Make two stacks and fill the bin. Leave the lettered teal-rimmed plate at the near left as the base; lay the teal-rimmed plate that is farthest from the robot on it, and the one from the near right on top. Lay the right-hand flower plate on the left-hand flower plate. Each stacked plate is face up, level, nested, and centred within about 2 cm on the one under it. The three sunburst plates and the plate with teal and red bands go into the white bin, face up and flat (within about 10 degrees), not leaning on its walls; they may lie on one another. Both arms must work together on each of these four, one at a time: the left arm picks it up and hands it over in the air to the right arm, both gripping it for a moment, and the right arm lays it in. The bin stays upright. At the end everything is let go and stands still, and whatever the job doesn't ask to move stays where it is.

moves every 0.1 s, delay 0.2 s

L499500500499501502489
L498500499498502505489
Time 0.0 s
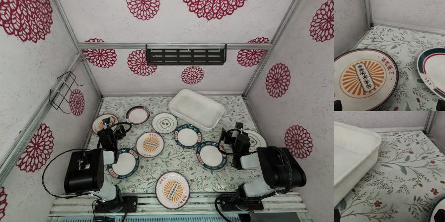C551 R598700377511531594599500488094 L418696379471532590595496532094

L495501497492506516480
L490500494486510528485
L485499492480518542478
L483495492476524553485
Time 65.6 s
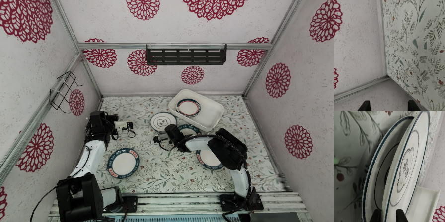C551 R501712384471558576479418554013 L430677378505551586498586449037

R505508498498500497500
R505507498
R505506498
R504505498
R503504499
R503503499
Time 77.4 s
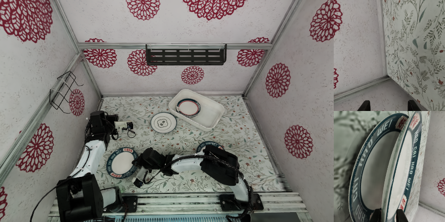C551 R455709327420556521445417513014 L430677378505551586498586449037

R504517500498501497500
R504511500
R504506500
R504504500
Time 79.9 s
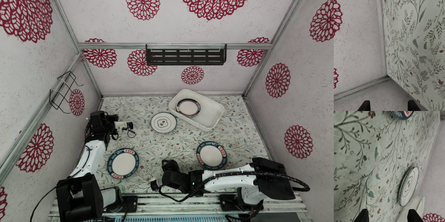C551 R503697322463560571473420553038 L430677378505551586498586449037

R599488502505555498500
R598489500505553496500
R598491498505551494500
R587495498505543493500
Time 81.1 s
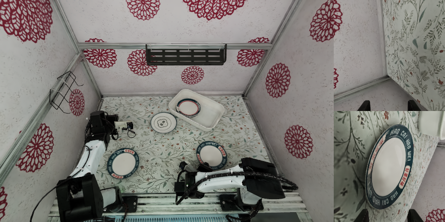C551 R550703322537559572531419550038 L430677378505551586498586449037

R513495500500501492500
R513495500500501492500
R512495500500501492500
R511495500500500493500
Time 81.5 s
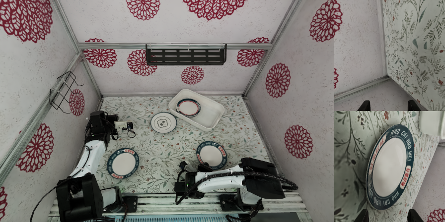C551 R551703322537559572531419550038 L430677378505551586498586449037

R508496500500500494500
R505497500500500496500
R502497500
hold
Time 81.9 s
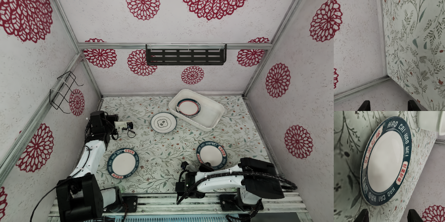C551 R553702322541556571527417550038 L430677378505551586498586449037

hold
R498500501
R497500501
R498500501
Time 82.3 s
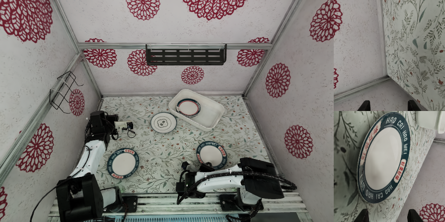C551 R554702322542556571525417550038 L430677378505551586498586449037

R497500501
R497500501
R497500501
R497500501
R498508502
R497517504
R498531506
R500542507500499501500
R500537507
R498527506500498503500
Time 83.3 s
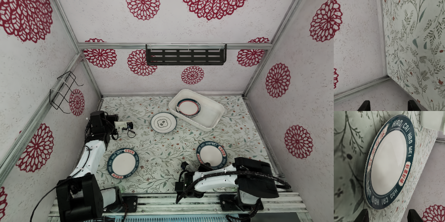C551 R554709323544555571526417549038 L430677378505551586498586449037

R499515510500498504500
R504509514
R509506518
R509503520
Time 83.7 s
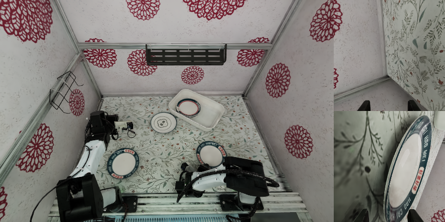C551 R555716326543557570528418549038 L430677378505551586498586449037

R503500515501497501500
R499499510501496502500
R497499504501496502495
R498499502500497502495
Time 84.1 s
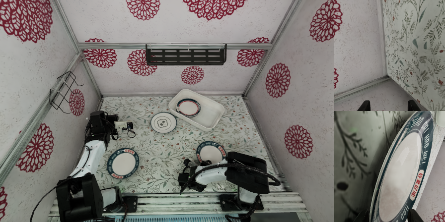C551 R558717331544556570527417549038 L430677378505551586498586449037

R498499501500498502475
R499498500500498502477
R499497500500499501477
R500497500500499501488
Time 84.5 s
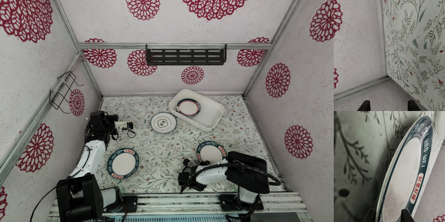C551 R557717332543556571527417550011 L430677378505551586498586449037

R494482500500495501500
R488467499500492501500
R467448498500481500500
R449436498500471497496
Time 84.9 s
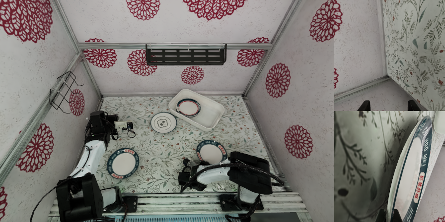C551 R556714332539558572528418550004 L430677378505551586498586449037

R428437497501460496496
R419443497503454494496
R413460498504450493496
R405472498505447495496
